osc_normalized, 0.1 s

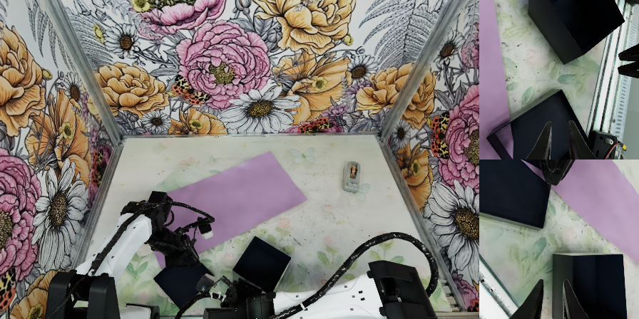R 92 79 103, 63 24 -74, 73 -51 46, 19. L 167 185 102, -14 -57 -81, -89 -28 36, 19. Camera -125 61 894, 64 -1 -77, -1 -100 0

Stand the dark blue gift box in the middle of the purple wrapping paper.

[0.013, -0.048, 0.013, 0.033, 0.038, -0.108, 0.48, 0.007, -0.067, 0.013, 0.044, -0.015, -0.012, 0.47]
